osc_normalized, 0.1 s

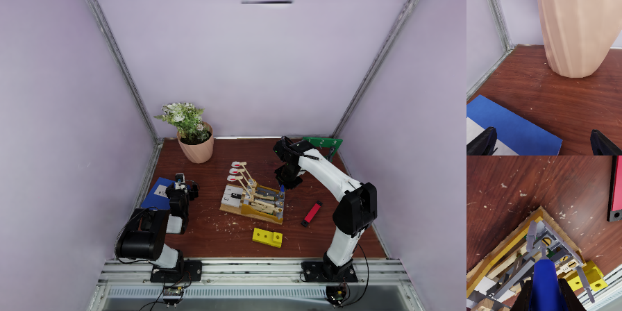R 306 -150 153, 0 0 -100, -83 -56 0, 23. L 358 325 95, 94 19 -28, 17 -98 -8, 86. Camera -123 67 884, 64 1 -77, 0 -100 -1

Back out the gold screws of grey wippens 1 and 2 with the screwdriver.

[0.001, 0.002, -0.003, 0.000, 0.000, 0.000, 0.73, 0.000, 0.000, 0.000, 0.000, 0.000, 0.000, -1.00]
